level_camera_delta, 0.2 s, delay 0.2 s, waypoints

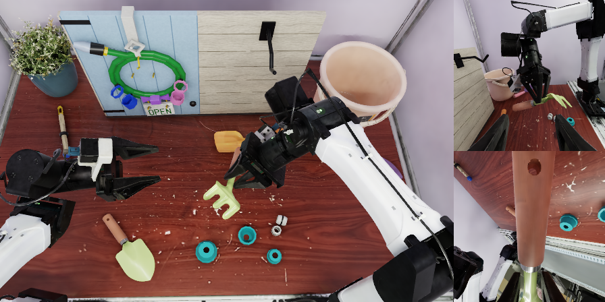R 51 645 256, -64 74 -19, 73 52 -45, 21. L -104 572 252, 99 -8 13, 14 10 -99, 51. Camera 861, 5 90 44, 100 -5 0

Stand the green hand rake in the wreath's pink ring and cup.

R461411499492503547479 L538506519578501501499
